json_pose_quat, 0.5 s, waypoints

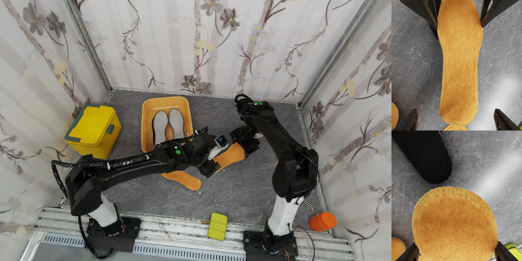R 334 -178 132, -5 5 -100, -79 -61 1, 78. L 251 -57 167, 39 -51 -77, -80 -60 -1, 80. Camera -116 -13 892, 57 4 -82, 9 -100 2
{"right": {"position": [0.334, -0.178, 0.132], "rotation": [0.010, -0.898, 0.439, 0.035], "gripper": 0.078}, "left": {"position": [0.251, -0.057, 0.167], "rotation": [0.147, 0.840, -0.423, 0.307], "gripper": 0.080}}

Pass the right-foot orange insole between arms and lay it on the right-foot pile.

{"right": {"rotation": [0.010, -0.898, 0.439, 0.036], "gripper": 0.062}, "left": {"position": [0.259, -0.079, 0.141], "rotation": [0.170, 0.828, -0.439, 0.305], "gripper": 0.081}}
